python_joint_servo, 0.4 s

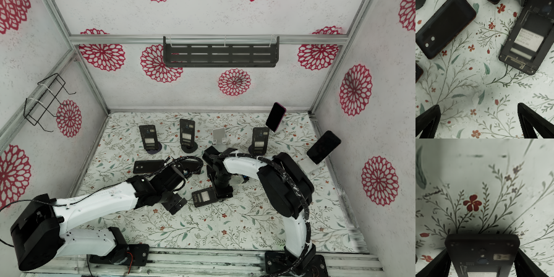R joints 43 115 75 -49 -7 114, 254 -37 15, -3 11 -99, -94 -34 -1, 70. L joints -47 71 38 -35 -13 1, 208 137 79, 43 -12 -89, -67 -71 -22, 93. Camera -148 -35 867, 63 5 -78, 6 -100 -2
right.servo_j([0.750, 2.002, 1.301, -0.851, -0.127, 1.984])
right.gripper.move(0.070)
left.servo_j([-0.821, 1.234, 0.669, -0.605, -0.234, 0.025])
left.gripper.move(0.093)

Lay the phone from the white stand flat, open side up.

right.servo_j([0.750, 2.004, 1.309, -0.865, -0.128, 1.987])
right.gripper.move(0.029)
